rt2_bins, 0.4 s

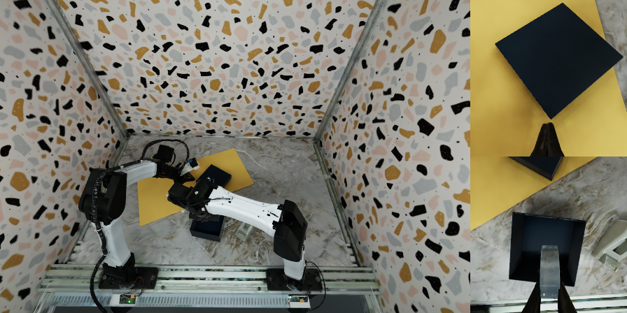R 191 18 158, 29 -2 -96, -8 -100 -1, 16. L 409 123 52, 22 -63 -74, -94 -34 2, 0. Camera -125 -69 879, 63 -1 -77, 0 -100 2

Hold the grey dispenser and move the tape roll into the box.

0 128 128 127 128 129 128 250 127 128 128 128 128 127 255
